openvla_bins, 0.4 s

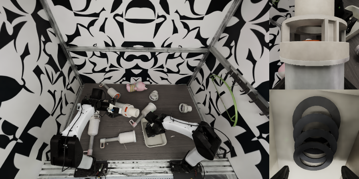R 143 332 867, -4 60 80, 96 -19 19, 79. L -90 129 765, 86 20 47, -20 98 -6, 72. Camera 900, 4 -65 -76

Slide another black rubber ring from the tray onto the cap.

127 132 133 128 128 128 233 128 128 128 128 128 128 167
